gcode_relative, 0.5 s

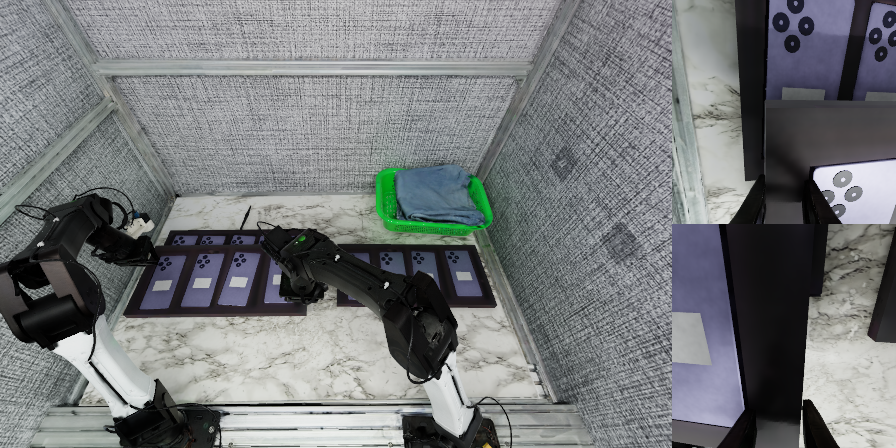R 275 39 111, 6 13 -99, 3 -99 -13, 31. L 375 478 107, 16 -16 -97, 6 -98 17, 27. Camera -47 -58 800, 64 2 -77, 3 -100 0

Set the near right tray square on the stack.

T1 G91 G1 X62.2 Y2.9 Z0.1 A0.0 B0.0 C0.0 S19.5
T2 G91 G1 X61.2 Y3.1 Z0.3 A0.0 B-0.1 C0.0 S15.7
